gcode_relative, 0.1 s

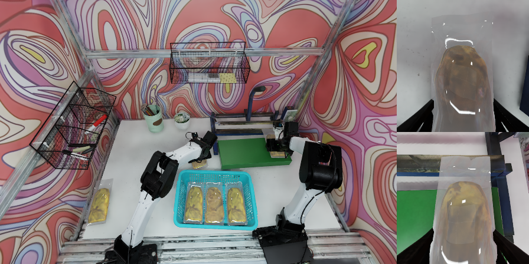R 411 -428 60, 56 -6 -83, -12 -99 -1, 72. L 435 -11 17, 49 8 -87, 14 -99 -1, 77. Camera -142 52 880, 65 -8 -75, -13 -99 -1

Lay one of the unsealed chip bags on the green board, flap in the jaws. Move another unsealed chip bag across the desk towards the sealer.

T1 G91 G1 X-1.7 Y0.3 Z-2.6 A0.1 B0.5 C0.1 S31.4
T2 G91 G1 X0.4 Y-1.2 Z1.1 A-0.1 B0.1 C-0.3 S36.1
